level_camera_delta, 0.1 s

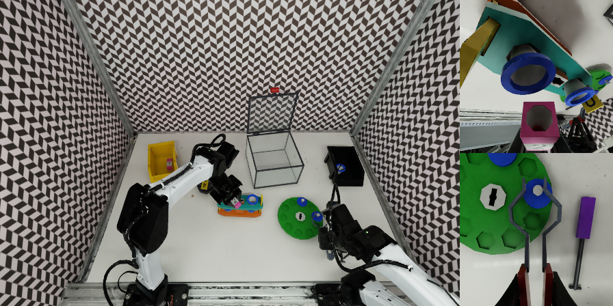R 321 802 282, 2 92 40, 100 0 -5, 27. L 13 750 386, 41 90 -15, 75 -24 61, 23. Camera 886, -1 77 63, 100 1 0

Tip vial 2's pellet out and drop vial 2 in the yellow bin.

R500500500500500500500 L500499499495500496494
